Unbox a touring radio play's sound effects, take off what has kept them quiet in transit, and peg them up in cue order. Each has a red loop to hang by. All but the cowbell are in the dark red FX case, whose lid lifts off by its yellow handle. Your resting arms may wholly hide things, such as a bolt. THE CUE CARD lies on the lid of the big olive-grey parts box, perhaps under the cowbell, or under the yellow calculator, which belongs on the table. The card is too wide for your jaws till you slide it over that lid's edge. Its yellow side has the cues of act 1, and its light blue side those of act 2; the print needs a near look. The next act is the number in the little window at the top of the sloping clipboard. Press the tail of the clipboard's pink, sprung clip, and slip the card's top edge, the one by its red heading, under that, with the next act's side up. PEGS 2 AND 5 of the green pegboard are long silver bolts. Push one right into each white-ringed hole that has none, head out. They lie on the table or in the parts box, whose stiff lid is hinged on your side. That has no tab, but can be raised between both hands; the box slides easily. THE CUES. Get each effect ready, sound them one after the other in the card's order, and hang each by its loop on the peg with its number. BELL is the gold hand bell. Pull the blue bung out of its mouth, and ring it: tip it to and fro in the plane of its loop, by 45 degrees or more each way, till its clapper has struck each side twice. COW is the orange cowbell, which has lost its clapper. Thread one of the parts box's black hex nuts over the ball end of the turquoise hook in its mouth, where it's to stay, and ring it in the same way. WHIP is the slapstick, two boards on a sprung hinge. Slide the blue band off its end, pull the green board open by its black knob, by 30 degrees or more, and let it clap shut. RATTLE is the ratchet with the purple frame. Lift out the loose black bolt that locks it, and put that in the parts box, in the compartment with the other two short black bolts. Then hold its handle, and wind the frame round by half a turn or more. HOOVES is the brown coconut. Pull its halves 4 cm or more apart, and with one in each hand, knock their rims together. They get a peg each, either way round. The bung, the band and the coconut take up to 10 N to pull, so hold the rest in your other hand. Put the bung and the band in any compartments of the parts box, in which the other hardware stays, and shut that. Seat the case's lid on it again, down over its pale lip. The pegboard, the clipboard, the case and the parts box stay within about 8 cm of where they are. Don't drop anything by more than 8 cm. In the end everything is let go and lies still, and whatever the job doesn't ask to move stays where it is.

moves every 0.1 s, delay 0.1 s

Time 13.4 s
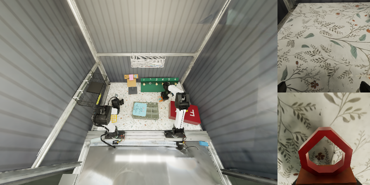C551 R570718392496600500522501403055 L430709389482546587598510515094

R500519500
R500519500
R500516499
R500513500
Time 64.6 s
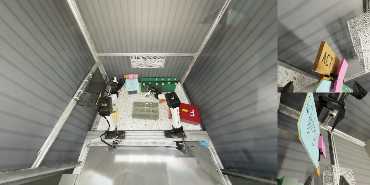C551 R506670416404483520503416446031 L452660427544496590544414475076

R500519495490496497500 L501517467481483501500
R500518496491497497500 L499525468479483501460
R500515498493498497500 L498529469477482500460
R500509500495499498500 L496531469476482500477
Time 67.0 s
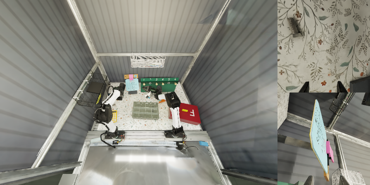C551 R506675415402488518503411454031 L434691383464588530501468595035

L484528480481488498500
L488526481482489498500
L487526483482489497500
L488526483483489497500
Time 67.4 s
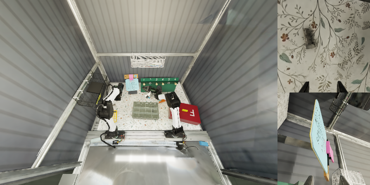C551 R506675415402488518503411454031 L428696381461591513489482598035

L493522484486492497500
L496519485487493497500
L497519486488494497500
L495520486487493497500
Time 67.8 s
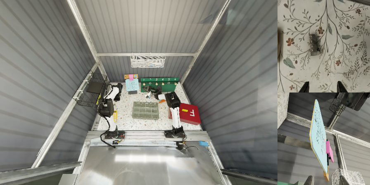C551 R506675415402488518503412453031 L425699380461592506485487598035

L494521485487493497500
L494521485486492497500
L495519485487493498500
L498517486489494498500
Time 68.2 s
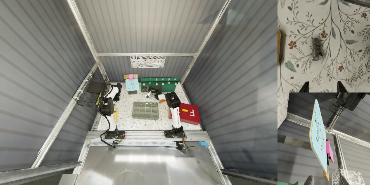C551 R506675415402488518503412453031 L423701380461592500481492598035

L500515486490495498500
L501514486491496497500
L501514487491496497500
L501514487491496497500
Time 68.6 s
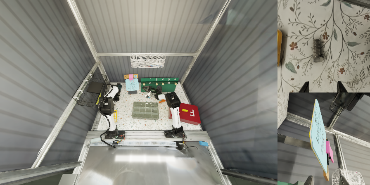C551 R506675415402488518503412453031 L423702379461592498479494598035

L501512489492497498500
L501508492495498499500
L501503496
hold
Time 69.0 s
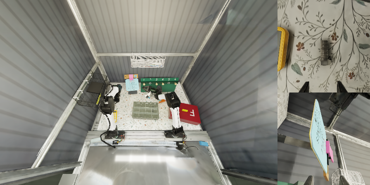C551 R506675415402488518503412453031 L423705376463592491476500597035

hold
hold
hold
L488508498500501500495
L477516497500501500495
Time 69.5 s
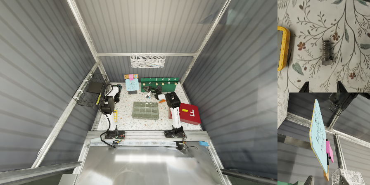C551 R506675415402488518503412453031 L423705376463592490476500597034

L478516497
L480518499
L485518503502504500500
L487518502502505500500
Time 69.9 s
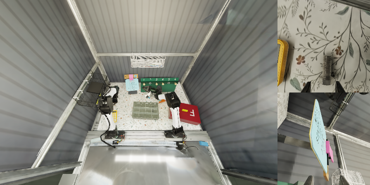C551 R506675415402488518503412453031 L416710374464592488474503597031

L487518502502504501500
L490517503502503501500
L493515504502503501500
L494513503502503501500
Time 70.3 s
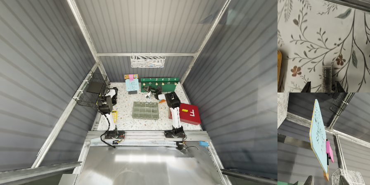C551 R506675415402488518503412453031 L413715373464593489475502597031

L494513502
L495513501
L495513501
L495513500
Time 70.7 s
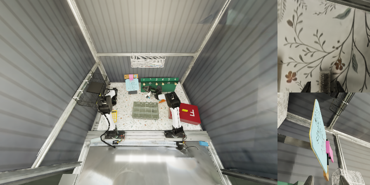C551 R506675415402488518503412453031 L412718374464593491476501597031

L495512500
L495509500
L496506501
L498505500
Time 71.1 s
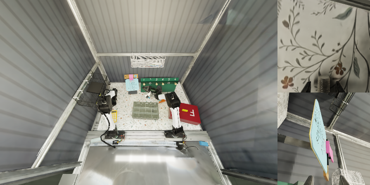C551 R506675415402488518503412453031 L411719374464593491476500597031

L498505500
L498505499
L498505499
L498504499499501501469
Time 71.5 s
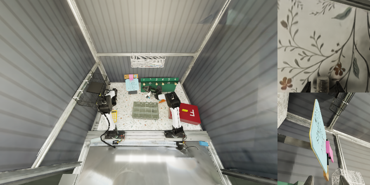C551 R506675415402488518503412453031 L411720374464593491477500597031

L498502500499501501469
L498501500500500501486
L499500500500500501486
L499500500500500501486
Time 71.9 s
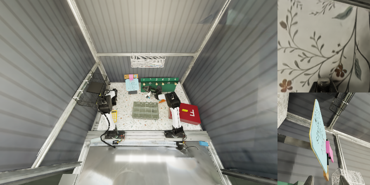C551 R506675415402488518503412453031 L411721373464593491478501597015

hold
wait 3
R509499496497505498507 L505487501
R518498492493510496507 L511474502
R527498487489515494500 L519463504
